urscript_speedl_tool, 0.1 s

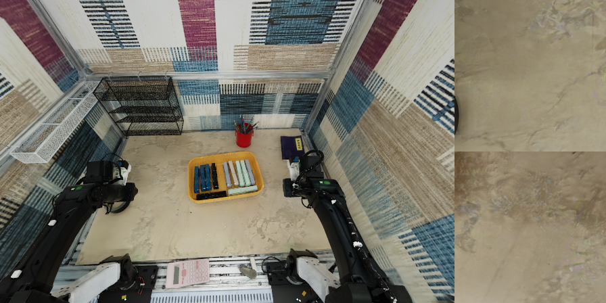R 246 641 330, -1 88 48, 100 0 3, 32. L -395 640 314, -1 88 48, 100 0 3, 31. Camera 794, -1 78 63, 100 1 0

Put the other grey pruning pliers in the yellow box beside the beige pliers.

speedl(in_tool([0.000, 0.000, 0.000, 0.00, 0.00, 0.00]), a=5) # right
rq_move(170) # right
speedl(in_tool([0.000, 0.000, 0.000, 0.00, 0.00, 0.00]), a=5) # left
rq_move(172) # left
